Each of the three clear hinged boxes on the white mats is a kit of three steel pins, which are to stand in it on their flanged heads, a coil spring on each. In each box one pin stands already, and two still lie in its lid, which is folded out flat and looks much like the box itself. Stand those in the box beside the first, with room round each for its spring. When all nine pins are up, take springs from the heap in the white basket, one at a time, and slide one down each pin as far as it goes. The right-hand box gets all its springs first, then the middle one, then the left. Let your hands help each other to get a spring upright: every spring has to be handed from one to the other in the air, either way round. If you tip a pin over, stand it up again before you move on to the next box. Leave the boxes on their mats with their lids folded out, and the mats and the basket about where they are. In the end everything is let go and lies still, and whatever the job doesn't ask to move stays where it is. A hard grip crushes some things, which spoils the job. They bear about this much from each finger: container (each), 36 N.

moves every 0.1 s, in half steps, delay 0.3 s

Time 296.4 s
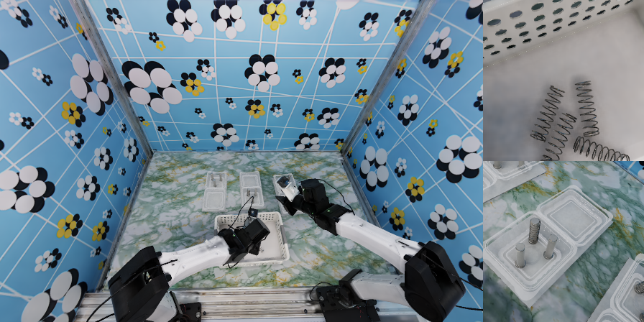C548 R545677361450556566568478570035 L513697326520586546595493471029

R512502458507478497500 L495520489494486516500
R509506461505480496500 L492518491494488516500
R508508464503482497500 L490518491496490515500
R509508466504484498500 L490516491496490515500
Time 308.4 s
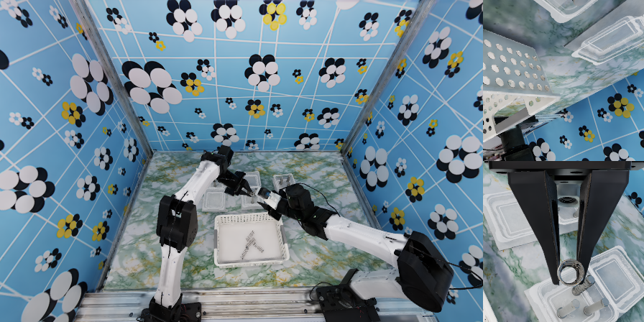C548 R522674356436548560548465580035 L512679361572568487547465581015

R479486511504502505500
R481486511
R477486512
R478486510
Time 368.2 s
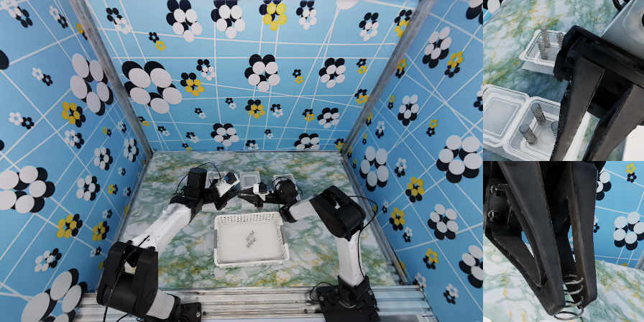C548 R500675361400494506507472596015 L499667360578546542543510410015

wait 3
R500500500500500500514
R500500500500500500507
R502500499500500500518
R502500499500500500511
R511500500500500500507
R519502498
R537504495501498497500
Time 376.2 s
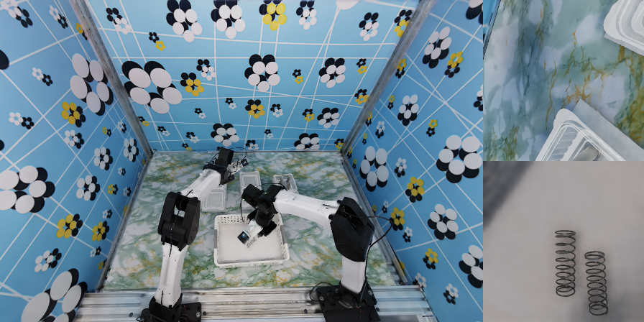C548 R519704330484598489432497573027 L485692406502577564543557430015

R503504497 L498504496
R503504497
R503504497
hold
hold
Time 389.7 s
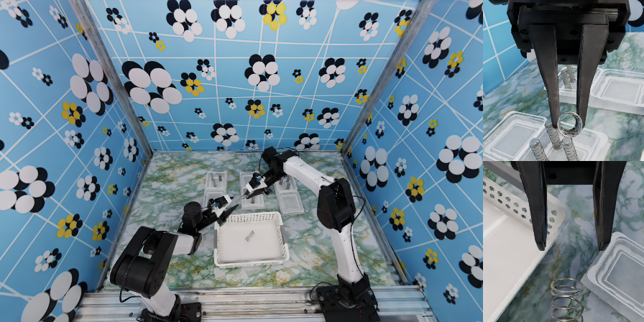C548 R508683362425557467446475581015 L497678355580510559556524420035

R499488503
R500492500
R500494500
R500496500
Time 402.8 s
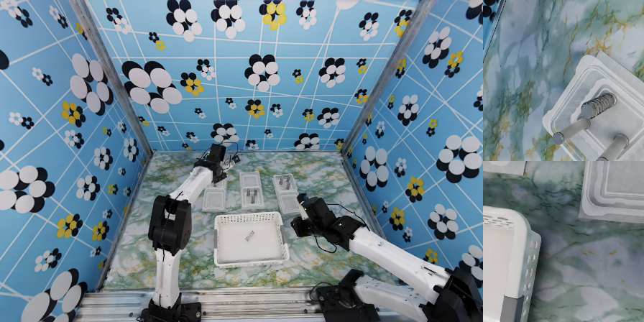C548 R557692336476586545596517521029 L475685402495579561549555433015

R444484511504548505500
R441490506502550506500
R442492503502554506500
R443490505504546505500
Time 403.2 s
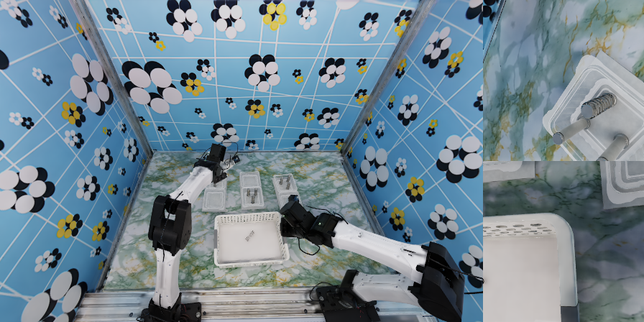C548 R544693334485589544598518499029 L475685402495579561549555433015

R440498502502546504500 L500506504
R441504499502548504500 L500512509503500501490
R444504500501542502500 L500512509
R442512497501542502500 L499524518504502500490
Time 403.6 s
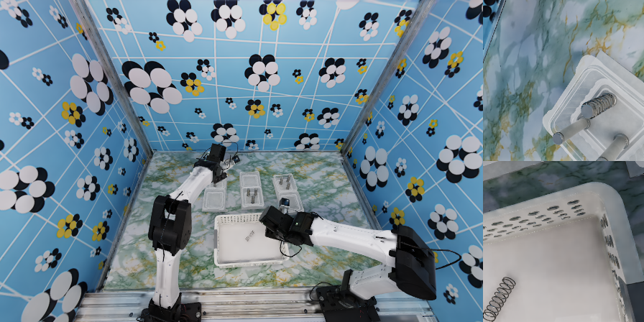C548 R536695331492590542596518481029 L475685402496579561549555433015

R444514496501544502500 L497534523
R443516494501540502500 L496538526
R447516494503536501500 L494538522503504501490
R459512496502530499500 L491524519
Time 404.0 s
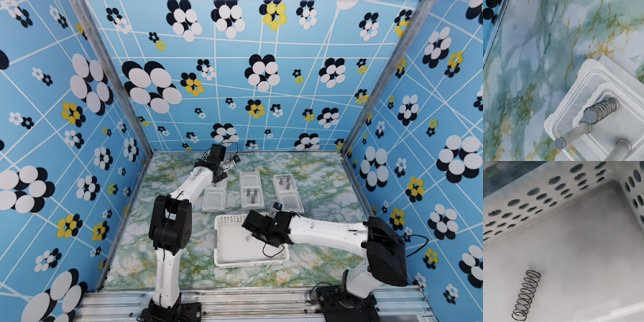C548 R526698329498593537591517461029 L475686403496578562549556433015

R464510498502526499500 L489512520506502499490
R469510498502522499500 L489512516
R475508498502518499500 L490518511
R479506496504512498500 L491520508
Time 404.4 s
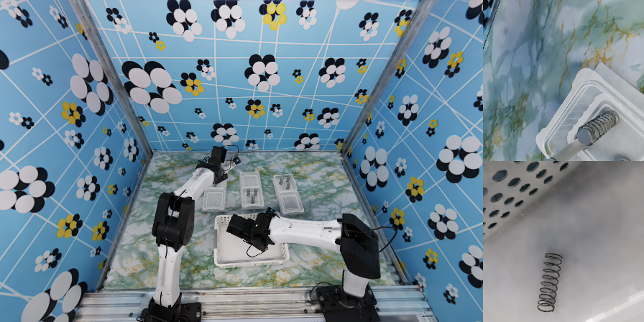C548 R517702327503594534583516446029 L476691405497578563549556433015

R481504497504510498500 L490518507
R480504498503508497500 L489516505
R478506501503508497500 L489514505
R480508498503506497500 L489514505
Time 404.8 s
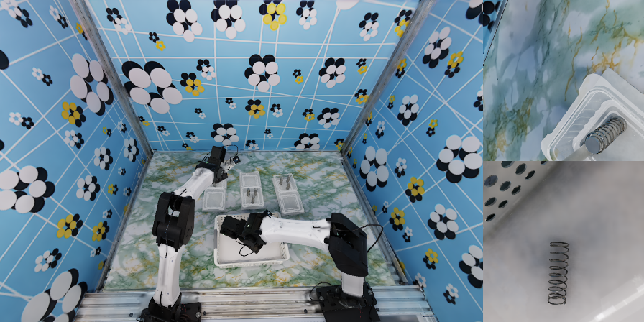C548 R513703326505595531577516438029 L476691407497577564549557434015

R486506497505504496500 L490514502
R489502500505502496500 L494514501
R493500503507500497500 L498512496
R493498505507500497500 L500510496
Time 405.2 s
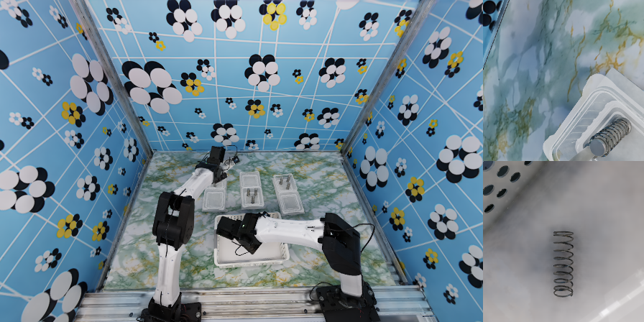C548 R511705325507595529574515434029 L474692408497576564549557434015

R493500505507498495500 L500506496
R493500505507498495500
R496500506507498497500
R501498506507498497500
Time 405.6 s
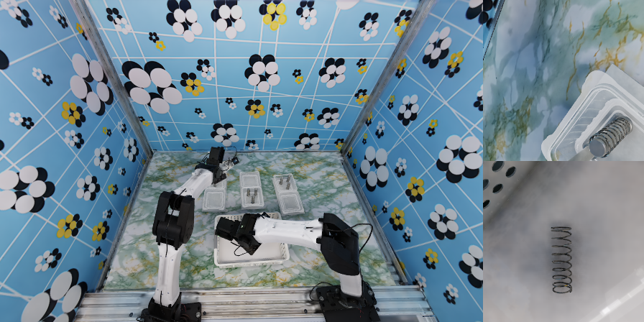C548 R511705325507595529573515434029 L474693407497577564549557434015

R503496507506500498500
R502498506
hold
hold
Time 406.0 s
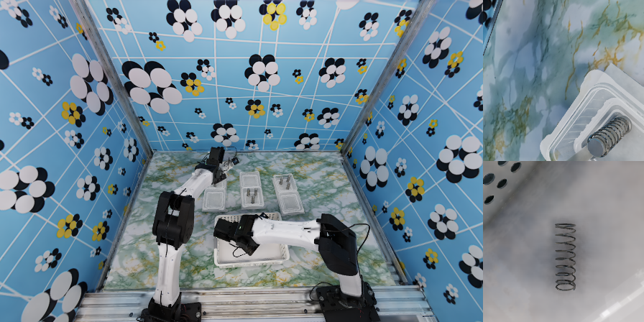C548 R510705325508595531574515435029 L474693407497577564549557434015

hold
hold
L496500502
L492500501
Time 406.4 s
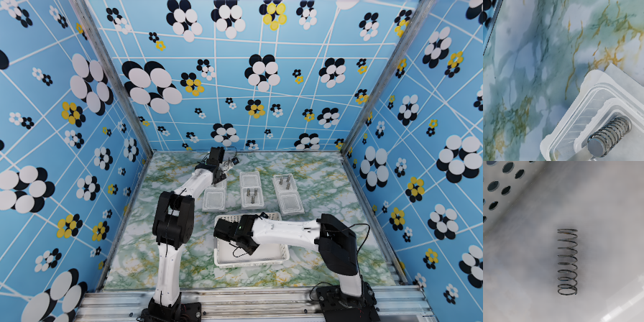C548 R510705325508594532574516435029 L474693407497577564549557434015

L488500503500498500490
L484500503
L482500503500490496490
L483500505502484490490
L487500506503476481490
L488500507503470477490
L488498507504464470490
L487496510505460465490
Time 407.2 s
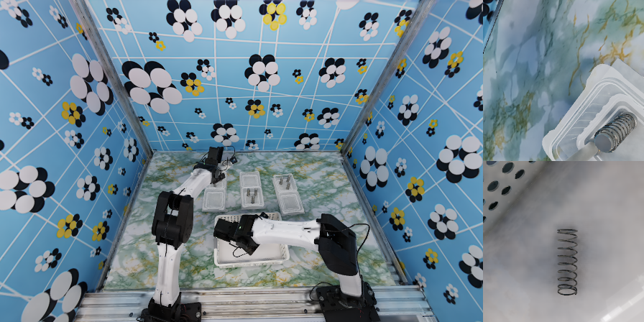C548 R510705325508594532574516435029 L472693408496577564552556436015

L487496510506456463490
L486498508505454461490
L486498508504454459490
L486500508504452459490
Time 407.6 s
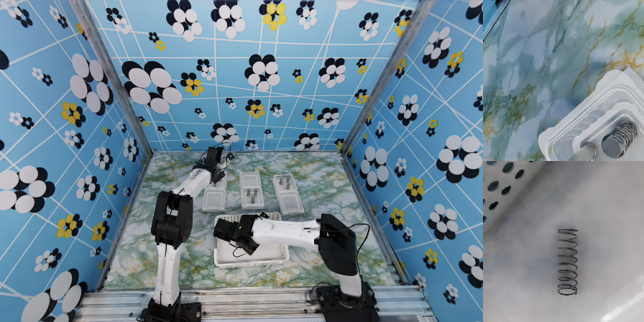C548 R510705325508594532574516435029 L470693408496576564570548448015

L486502508502452460490
L486502508502452460490
L485504506501452458490
L483506507501452458490
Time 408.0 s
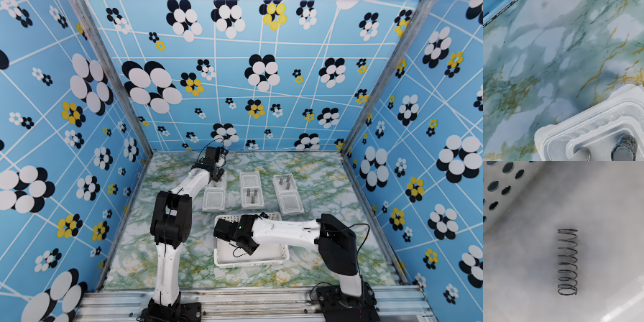C548 R510705325508594532574516435029 L468693409496576565587534465015

L483506507501452458490
L483508505500452461490
L487510506500458465490
L489510505500464470490
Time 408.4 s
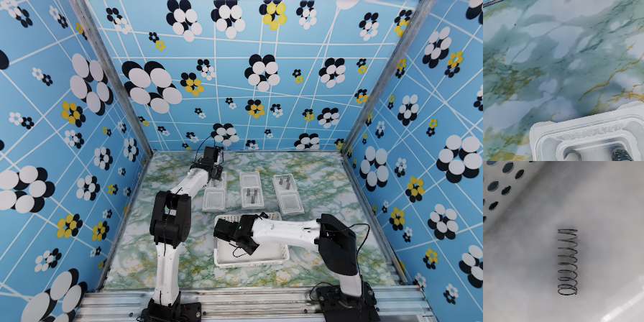C548 R510705325508594532574516435029 L466694409496576564598517486015

L492512506500474480490
L492512506499484487490
L494512507499490494490
L494512507501494497490
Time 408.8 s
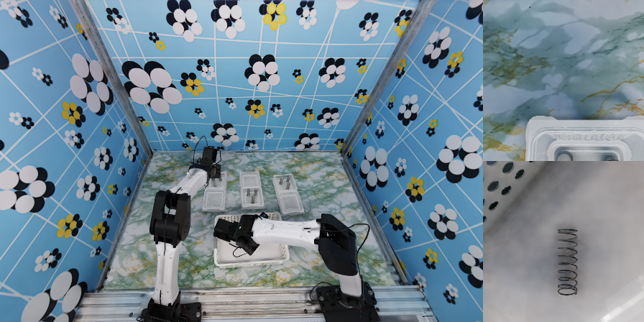C548 R510705325508594532574516435029 L465696408496577563600502503015

L494512507
L494512507502496499490
L493516505
L493520505497496499490
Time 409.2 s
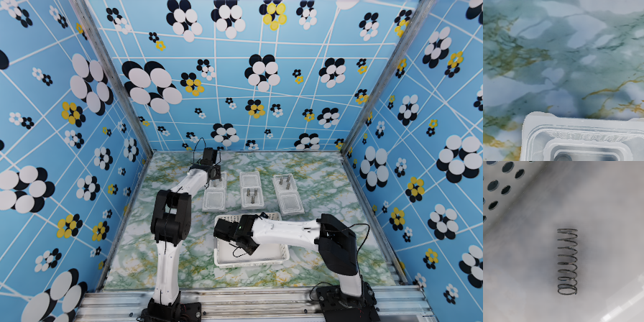C548 R510705325508594532574516435029 L465699408496578562600500506015

L493522505
L493520505
L492516508500496500490
L492512508
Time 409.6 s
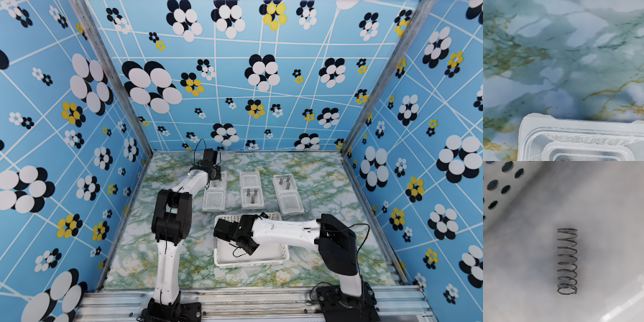C548 R510705325508594532574516435029 L465702409496579561600500506015

L492508508
L492504506
L492500506
L492500506
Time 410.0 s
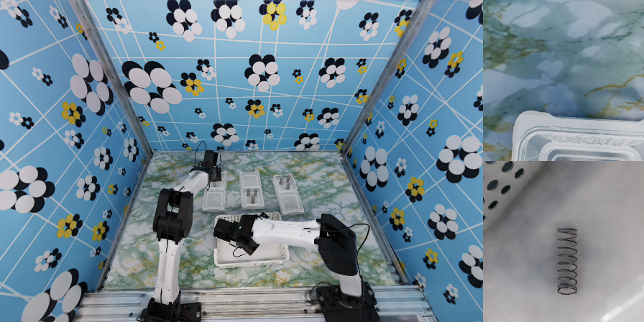C548 R510705325508594532574516435029 L465704409496580561600500506015

L491500504
L491500504
L493500503
L496502502
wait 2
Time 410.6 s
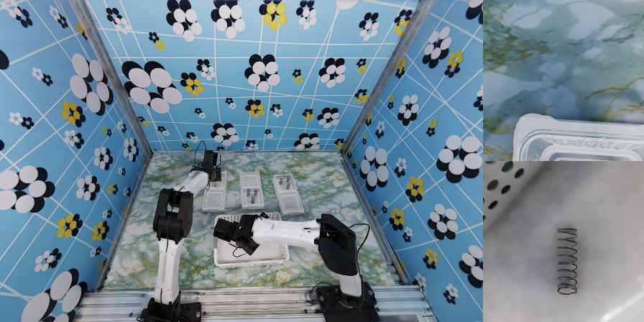C548 R510705325508594532574516435029 L465704409496579561600499507015

hold
hold
hold
R502510510 L498500501498500501514
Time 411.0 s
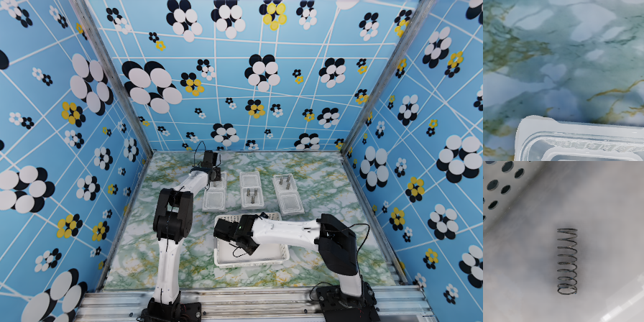C548 R510705325508594532574516435029 L465705409496579561600499507015

R507520521 L500498500500500500507
R510540528 L500496500500500500510
R512556534 L500490500
R511560526 L501470502506500499500
R505554517 L501450502510500498500
R498536510 L502420504514500498500
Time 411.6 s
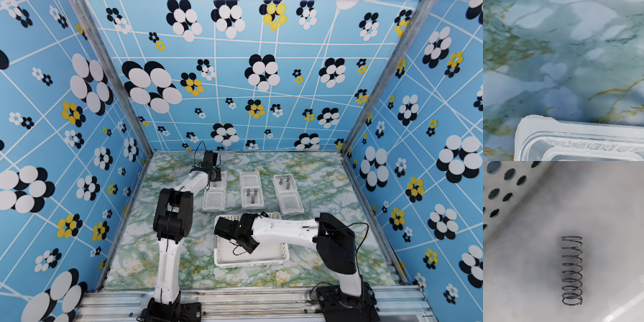C548 R511708328509594532573516433029 L465705409496579561600499507026

R499526507 L504390505520500496500
R500520504 L505370507524500496500
R502518504 L513366486520502496500
R505518502 L522380464514502498500
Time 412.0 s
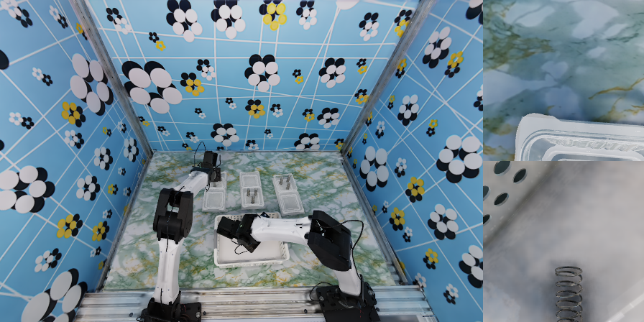C548 R512714330509594531573515434029 L464704409496579562600499507026

R507516501 L523412462508502499500
R507514501 L526442449498502501500
R507512501 L531464445494502501500
R510512502 L529474437489502500500
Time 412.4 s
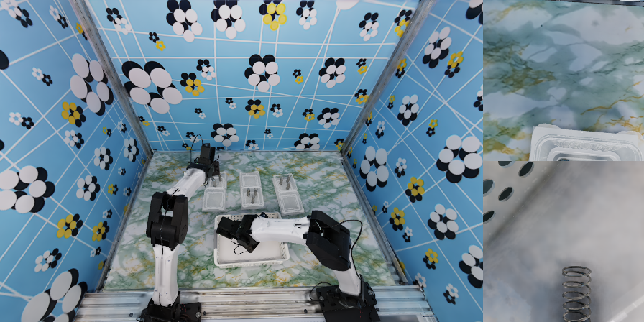C548 R511715330508594532573516434029 L464689408496573568600497508026

R507510501 L526470443491502500500
R504506500 L521462452494502501500
L516462462
L515466465
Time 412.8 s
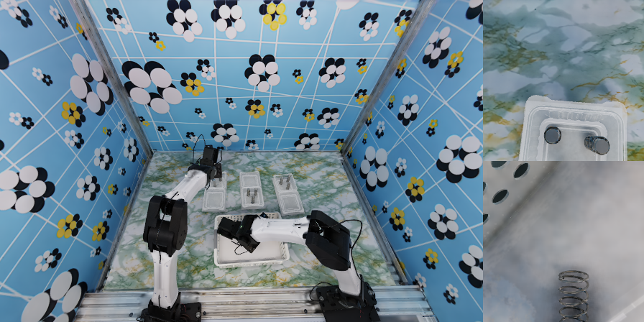C548 R512716330508594532574516434029 L468688402496576565600498508026

L514468468498500501500
L515468469
L514464472500502500500
L513462470500502500500
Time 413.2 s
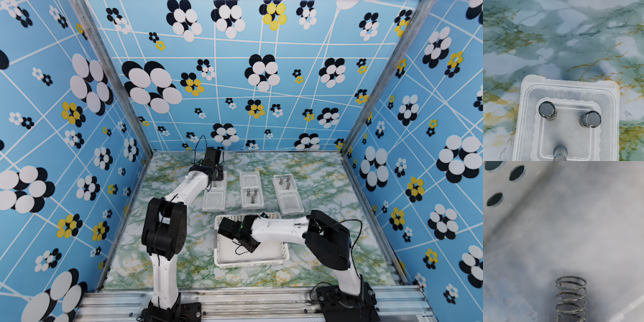C548 R512716331508594532574516435029 L469687397496578562600499508026

L512462473
L512464477
L510466483
L509468485
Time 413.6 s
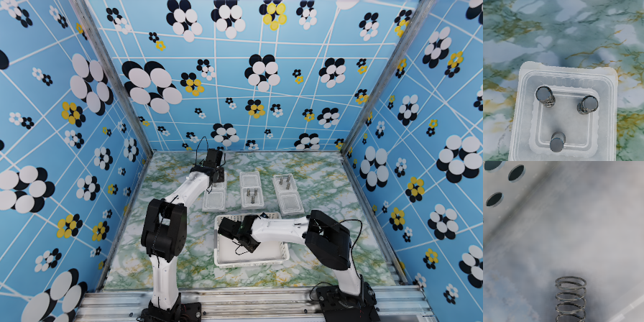C548 R512716331508594532574516435029 L470687394495579561600500508026

L507466486
L507470491
L506480493
L501496497
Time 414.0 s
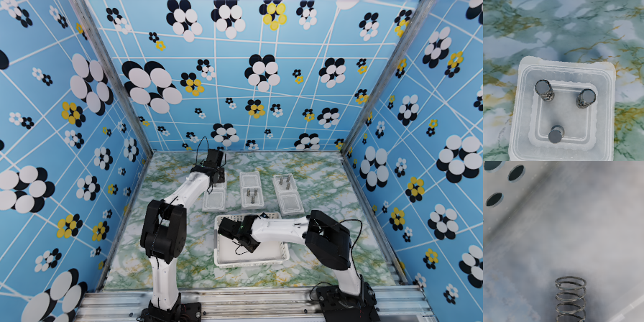C548 R512716331508594532574516435029 L471685393495579561600500508026

L499504498
L500506500
L500506500
L501504502
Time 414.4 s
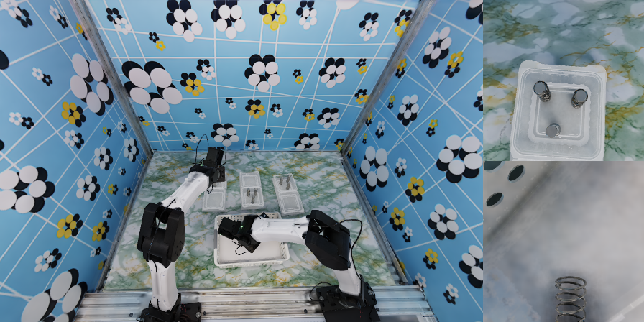C548 R512716331508594532574516435029 L472682392496578562600500507026

L501504502
L501504502
L501504502
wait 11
R501500502500502500471
R501500502500502500471
R500500500500500500485
R500500500500500500485
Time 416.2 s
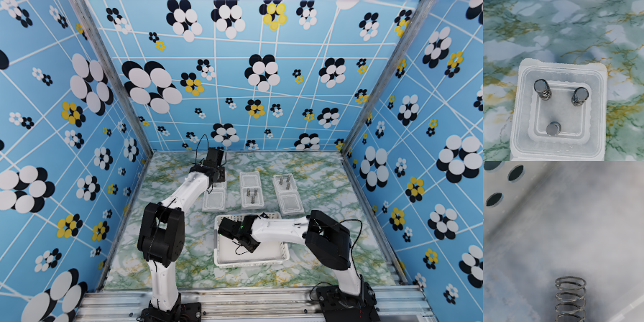C548 R512716331508594532574516435023 L472682392496579561600500507026

R500500500500500500485
R496492502501500502490
R494486502502500504490
R491464504505500511490
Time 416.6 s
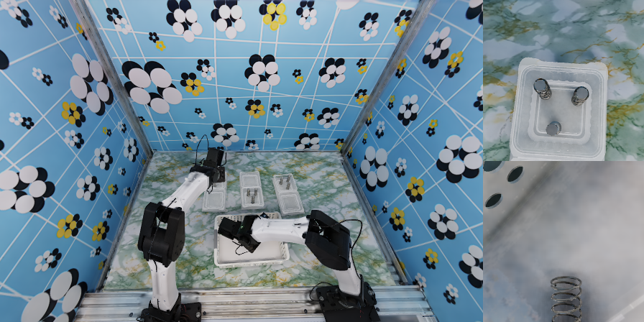C548 R512716331508594532574515435015 L472683392496579561600500507026

R485442506507500517490
R481414506510500524490
R477396508513500529490
R483408507511500526490
R488412507513498525490
R490414507514498522490
R490422507513498520490
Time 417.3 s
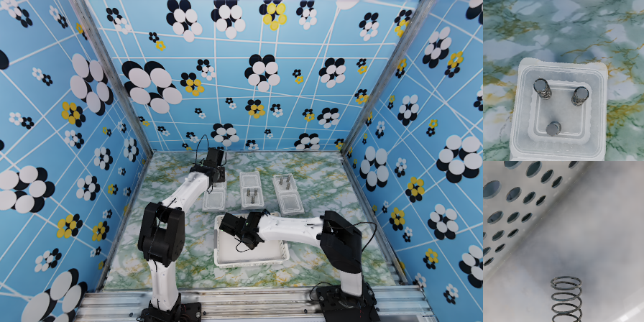C548 R510705332498593536572526436015 L472683392496579561600500507026

R487428516524492516490
R488438523533486510490
R491452530544480501490 L504496494497506499500
R486458534553476497490 L508494488497510497500
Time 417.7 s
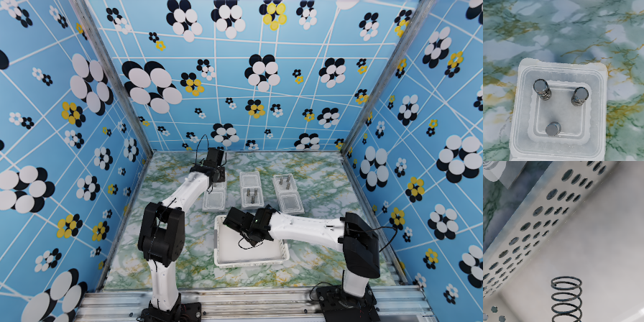C548 R509694332489591540569536437015 L472683392496579561600500507026

R483458540557474495490 L520486472492524497500
R480454545560474493490 L529480457489534496500
R479448548562474497490 L537470440487546495500
R479442548564474496490 L542458430486552493500
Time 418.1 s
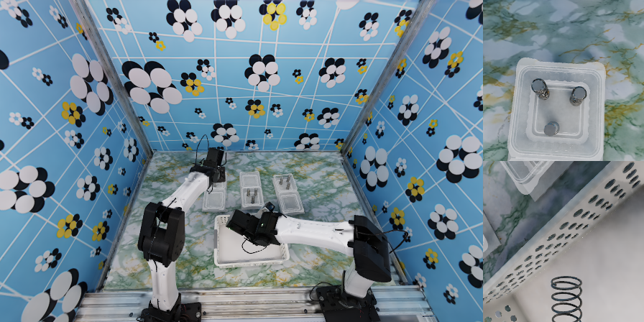C548 R511692334488583554577542452015 L473683392498579561600499505026

R477440547565474498490 L545456422486556493505
R473436549565474498490 L545462417482558493505
R473434549565474500490 L546468415482560493507
R474430546565474500490 L548468414479560492505
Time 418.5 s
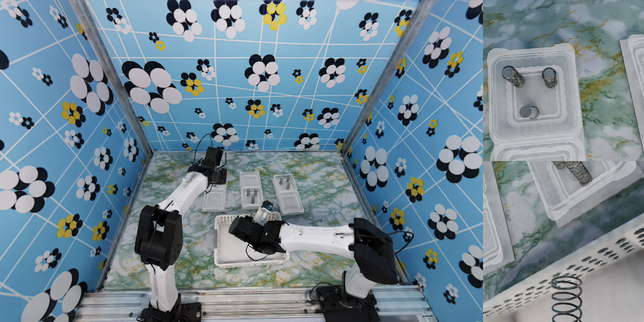C548 R512692339485570570586544474015 L478679386512582556599496485028

R475426548566476502490 L549458418483560490500
R476420550567476504490 L550446419484560489500
R477416552567478504490 L549448416486560488500
R479418548567478504490 L547450412484560487500
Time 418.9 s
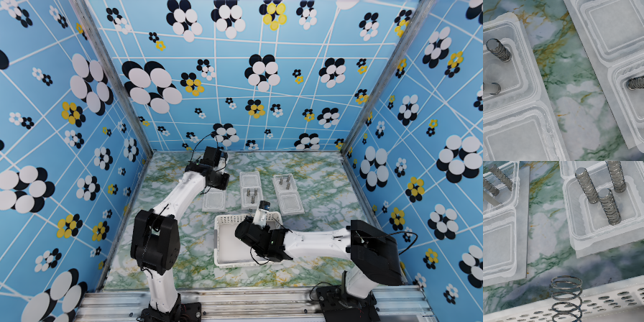C548 R511692344478554581592540499015 L484678378526587542592491461035

R478424544564478503490 L544456411482558488500
R481434537558478503490 L540458417483554490500
R479436527549480507490 L534470427483546490500
R478434520543480510490 L528486433482540493500
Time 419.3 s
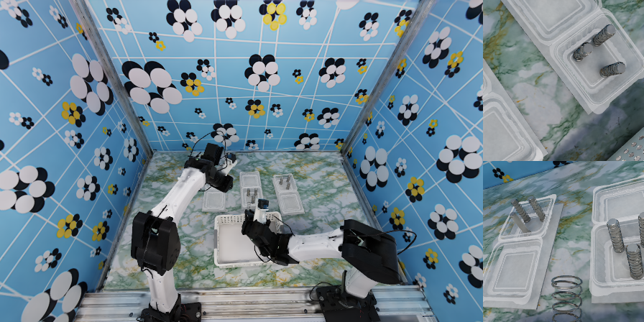C548 R511688350469533589592533520015 L491672370539588528578485440035

R478438514539482509490 L522496440482534493500
R481446512534484509490 L520496446482528495500
R486452508530486509490 L518492451486524493500
R488456507527488508490 L516488456488522492500
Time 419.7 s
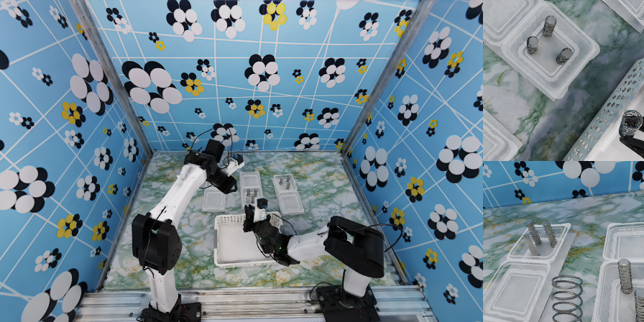C548 R510685354462519591591525533015 L495668364545587517565480427035

R489458505524490509490 L513492464489518494500
R491462504521490508490 L514490466489518494500
R493464503521490508490 L515492465489518494500
R493466505521492508490 L515492463488518492500
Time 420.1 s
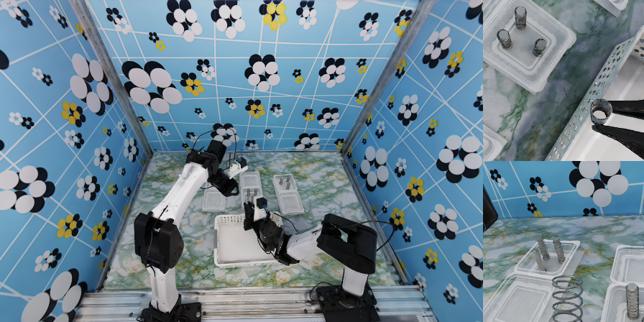C548 R509683355459512590590521538015 L497667361547588511560478423035

R493470503517494508490 L510492467489514494500
R494470501515494509490 L508494473491510493500
R495468498511496510490 L507494475491508493500
R496470500511496510490 L505496476491506493500
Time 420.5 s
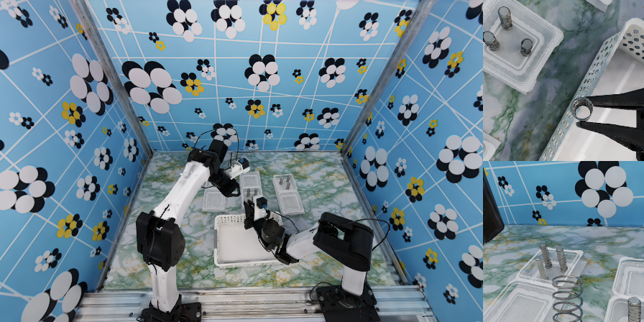C548 R509682357456508590589518542015 L499667359548588507554476420035

R496474500509496511490 L506496478491506495500
R497476499508498509490 L506496478491506495500
R498482501506498508490 L503496481493504494500
R500486500505500507490 L503496488496502495500
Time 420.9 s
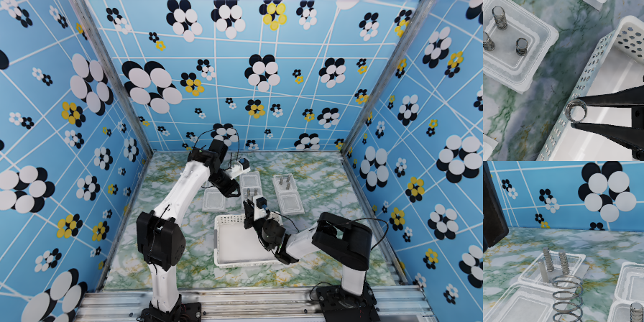C548 R508681356455505589588517543015 L499666359548587506554476419035

R500492500 L501496493
L500498496
hold
hold
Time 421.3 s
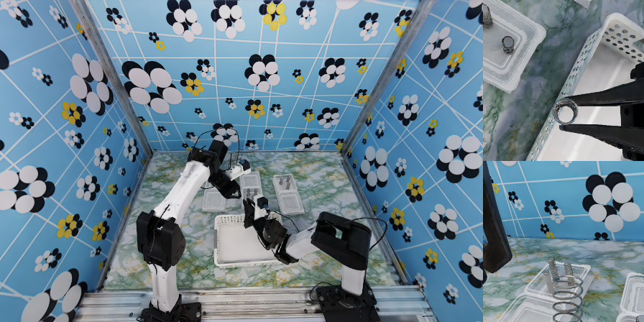C548 R508678357454500589587520545015 L500666356551586502551472419035

hold
hold
hold
hold
hold
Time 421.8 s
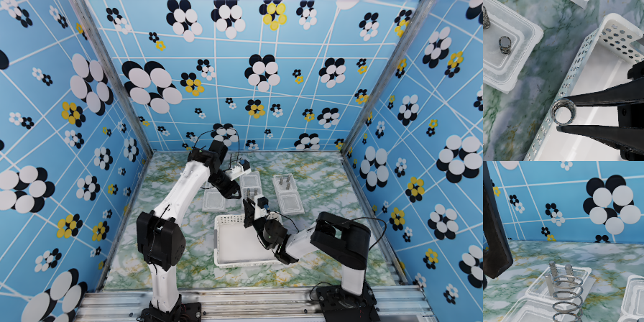C548 R508678357454500589587520545015 L500666356551586501551471419035

L498496501
L498496501
L498496501
L499494503
L499496503
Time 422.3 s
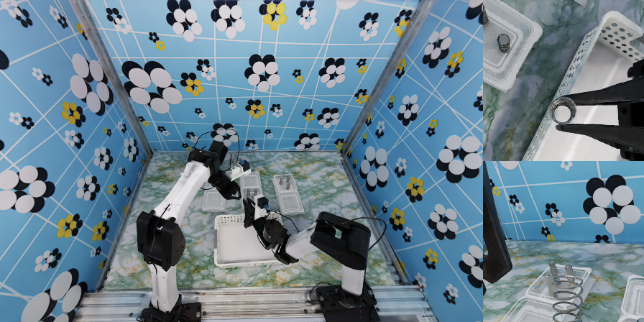C548 R508678357454500589587520545015 L500667356551586501551471419035

hold
hold
L507504506
L514510507
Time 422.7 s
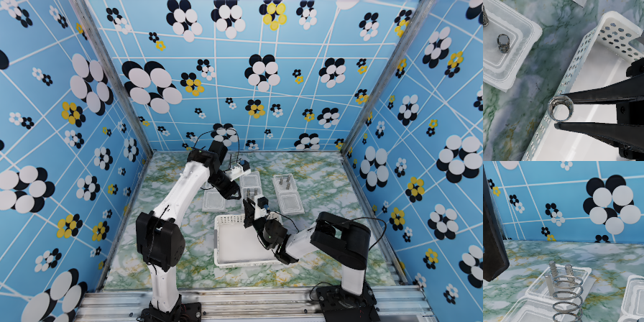C548 R508678357454500589587520545015 L500666356551586501551471419035

L523516512
L530524513
L529530516
L521530517
L517534519498498505500
